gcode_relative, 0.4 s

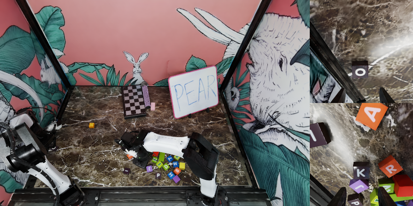R 160 2 62, 0 1 -100, 90 -44 0, 44. L 252 511 64, -1 -1 -100, -39 -92 1, 47. Camera -136 -36 910, 63 -2 -78, -1 -100 2

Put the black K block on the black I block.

T1 G91 G1 X-0.1 Y-0.8 Z-17.3 A-0.1 B0.1 C0.0 S43.7
T2 G91 G1 X0.0 Y0.0 Z0.0 A0.0 B0.0 C0.0 S45.8
